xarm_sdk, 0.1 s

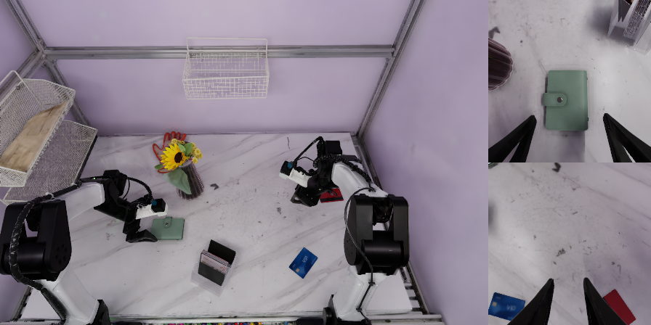R 380 -241 100, 22 44 -87, 88 -47 -1, 39. L 305 216 50, 2 -57 -82, -100 -4 1, 95. Camera -115 -65 882, 63 -1 -78, -2 -100 0
right.set_servo_cartesian([380.3, -241.1, 99.7, -179.3, -29.5, 61.7])
right.set_gripper_position(343)
left.set_servo_cartesian([305.5, 216.2, 50.5, 179.3, -34.5, -87.2])
left.set_gripper_position(843)

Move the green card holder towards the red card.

right.set_servo_cartesian([379.3, -241.0, 98.5, -179.0, -29.2, 61.4])
right.set_gripper_position(336)
left.set_servo_cartesian([308.8, 215.6, 35.1, 179.8, -34.6, -88.5])
left.set_gripper_position(850)
